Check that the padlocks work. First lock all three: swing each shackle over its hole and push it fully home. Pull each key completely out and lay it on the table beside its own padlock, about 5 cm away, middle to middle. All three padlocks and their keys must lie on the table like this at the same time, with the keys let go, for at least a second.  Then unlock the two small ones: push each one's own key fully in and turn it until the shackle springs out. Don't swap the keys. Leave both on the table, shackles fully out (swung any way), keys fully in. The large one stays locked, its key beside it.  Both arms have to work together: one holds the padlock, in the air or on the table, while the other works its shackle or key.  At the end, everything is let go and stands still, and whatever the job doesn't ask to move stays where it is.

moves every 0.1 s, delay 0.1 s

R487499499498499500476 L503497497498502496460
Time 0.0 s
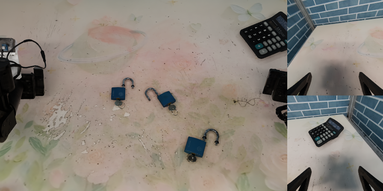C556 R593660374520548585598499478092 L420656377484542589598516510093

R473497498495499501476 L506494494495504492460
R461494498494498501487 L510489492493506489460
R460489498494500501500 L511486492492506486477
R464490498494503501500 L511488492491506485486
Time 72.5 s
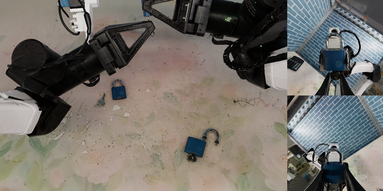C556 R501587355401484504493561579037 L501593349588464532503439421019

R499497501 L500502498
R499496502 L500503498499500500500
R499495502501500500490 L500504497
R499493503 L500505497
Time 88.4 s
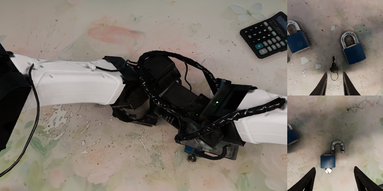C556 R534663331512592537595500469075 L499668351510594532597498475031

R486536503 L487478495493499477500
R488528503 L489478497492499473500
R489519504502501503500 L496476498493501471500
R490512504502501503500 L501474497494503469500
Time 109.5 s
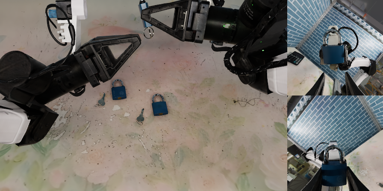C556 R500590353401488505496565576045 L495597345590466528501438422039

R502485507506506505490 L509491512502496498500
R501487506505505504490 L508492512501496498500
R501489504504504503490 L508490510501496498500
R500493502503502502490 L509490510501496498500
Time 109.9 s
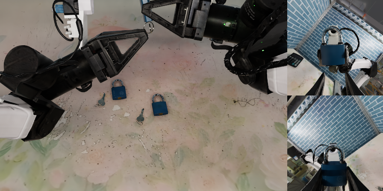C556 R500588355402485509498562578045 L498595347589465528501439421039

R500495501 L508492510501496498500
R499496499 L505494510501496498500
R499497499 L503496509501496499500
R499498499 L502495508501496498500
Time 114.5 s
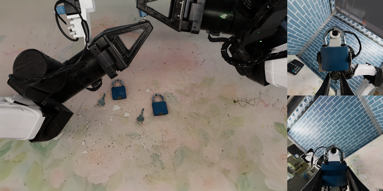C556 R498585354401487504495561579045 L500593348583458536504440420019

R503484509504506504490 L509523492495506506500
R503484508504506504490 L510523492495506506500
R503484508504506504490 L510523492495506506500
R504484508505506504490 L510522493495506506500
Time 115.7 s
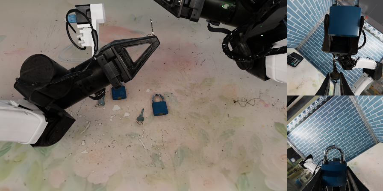C556 R499580357402481510498556583045 L503599346588465532503437423019

R499506496498497498490 L499498501
R500502498 L499498501
L499498501
L499498501
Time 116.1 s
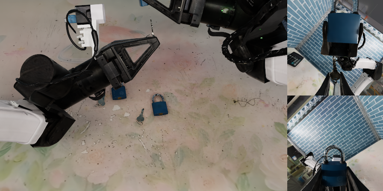C556 R499582356402483508497557582045 L503599346588465532503436423019

L499498500
L499498500
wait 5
R507505499499503496490 L496504497498499504500
R513511497498505492490 L492509494496498509500
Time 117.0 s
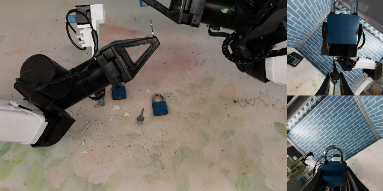C556 R499582357402484508497558581045 L503599346588465532503436423019

R519523492497508487490 L490519489494496515500
R520533488496509483490 L491526487493495520500
R513532491496507485490 L496528492493496518500
R512540494494508483490 L498537493491495521500
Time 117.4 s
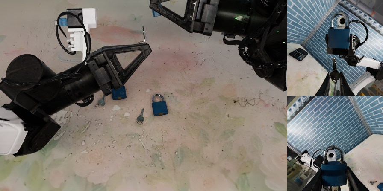C556 R505586353401496516510560579045 L498600341590477536513434426019

R513548495493510480490 L499544492489494523500
R511543495494508483490 L499538492490495520500
R512543492495508482490 L498537490491494521500
R513545490495508481490 L497542490490493523500
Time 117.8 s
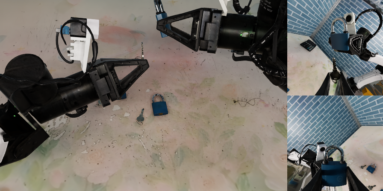C556 R508597351404513524527563573045 L498608339591495541527432432019

R511538491496506484490 L498535491492495519500
R511540489496506483490 L496534491493494520500
R512542488496507481490 L496534491492493522500
R508535488496505485490 L497525492494495518500
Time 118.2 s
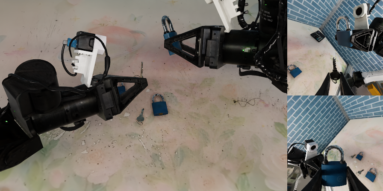C556 R512606350409528532542561567045 L498617336589514544541432439019

R508537486496505484490 L496522491495495519500
R510540486496506482490 L495523492495494520500
R508533488497504485490 L497517492496495516500
R509535488496505484490 L496519491495495518500
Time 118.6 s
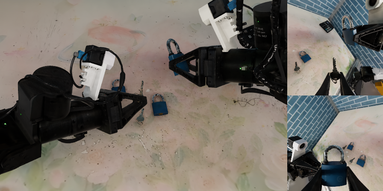C556 R515617346418544536557557559045 L498625332583534545555437446019

R510538488496506482490 L494522491495493520500
R507532489497505486490 L496516492496495517500
R509535488496505484490 L495522491495494518500
R511537489496507483490 L493527491493493521500
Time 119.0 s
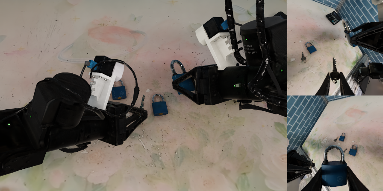C556 R518628343429559539570550552045 L497631328574549546567445450019

R508529490497505486490 L495522492494494517500
R509534489495507485490 L494522491494493518500
R511536490495508484490 L492525490493492520500
R508530491496507487490 L494519491495494517500
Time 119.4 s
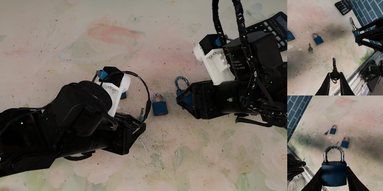C556 R521637340442571540580540545045 L497639325563564545578454457019

R510536491494508485490 L492522491494493519500
R511541491494509483490 L490524490494492520500
R508536492494507485490 L492519491495494517500
R511540490493508483490 L491523490494493519500
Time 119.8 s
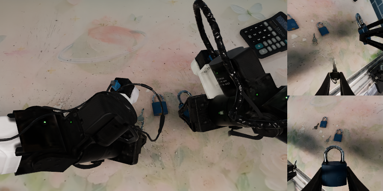C556 R523647337455580540588530538045 L498646322549576542586465463019

R512541491494510482490 L489524489494492521500
R510534492495508485490 L492519491495494518500
R512538491494509484490 L489522489495494520500
R513536493495510484490 L486521489495494520500
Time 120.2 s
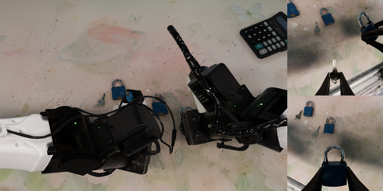C556 R525657335471588538594518530045 L498653319534586538592477469019

R510535493495509484490 L489519489496495519500
R510533493496508485490 L487518489496495518500
R510528495497507487490 L486515491497495517500
R509524496497506488490 L487513493498496516500
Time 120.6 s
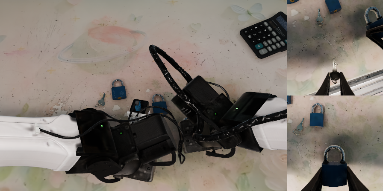C556 R527667333485593535597507522045 L498659316520592533596489473019

R507521497498504491490 L488508495499497513500
R504517498499503494490 L488504496500498510500
R502513499501501496490 L488501498501499508500
R502514498501501497490 L490500498502500507500
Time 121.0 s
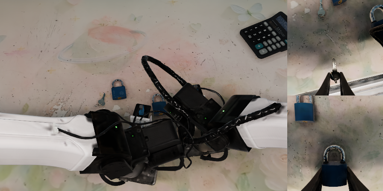C556 R528672333492594533598502518045 L497662315514594531597494476019

R504516497500500496490 L490500498502500506500
R505518496499500496490 L491500498502500506500
R505516496499500496490 L492500499501500506500
R505512496499500496490 L494500500501499504500
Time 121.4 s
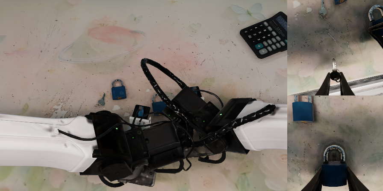C556 R527674333492594534598502517045 L496662315510594532597498476019

R505509496499500496490 L496501501
R505508496499500496490 L497502500
R505509496499500496490 L498502500
R506509496499500496490 L499502499
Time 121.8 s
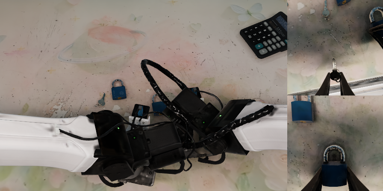C556 R527675333492594534599502517045 L496661315509594533597499476019

R505508495499499496490
R504505497499499497490
R502502499
hold
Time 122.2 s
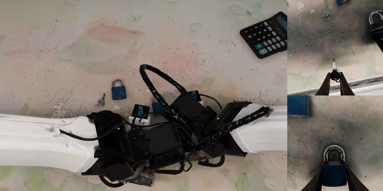C556 R528677332495594533598500517045 L496661315509594533597499476019

hold
hold
L499501499
L498501499
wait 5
R500499499500500500524
R500499499500500500524
R500497500500501500522
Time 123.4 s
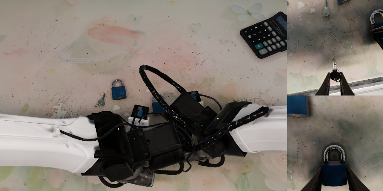C556 R529677332495594533598499518056 L495662315509594533597500476019

R500496499
R500486499
R499476500
R500465505
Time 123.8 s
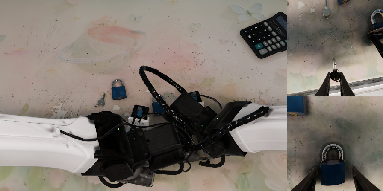C556 R529675332497595532598497518068 L495662315509594533597500476019

R503460509
R512461514501500501500 L508502502
R521465517 L516505505
R522469517499499500500 L521507506
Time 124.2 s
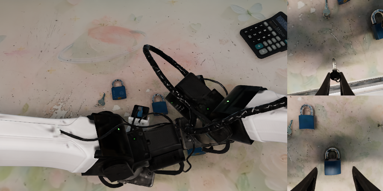C556 R531665336495593536599499516068 L495662315508594533597500476019

R520471518499497501500 L532507510
R519472519499496503500 L540506513
R517473519499496503500 L543506515501500496500
R517474522500495504500 L538507514501500496500
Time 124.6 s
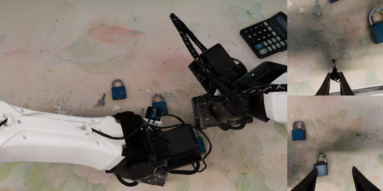C556 R540657344498593536599497513068 L503667317505595532597503476019

R516476523500495504500 L531506513501500497500
R515479522501495504500 L526505513501500497500
R508485515500495504500 L521502511501500497500
R504494512500494504500 L517502509501501497500
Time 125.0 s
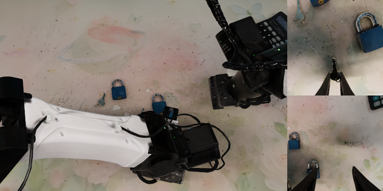C556 R548650352497593538599498513068 L510670319505594532597503476019

R503499512499495504500 L515502510501501497500
R504501513500496504500 L515503510501501497500
R500499513501496504500 L514502510
R494495511502496505500 L514501512
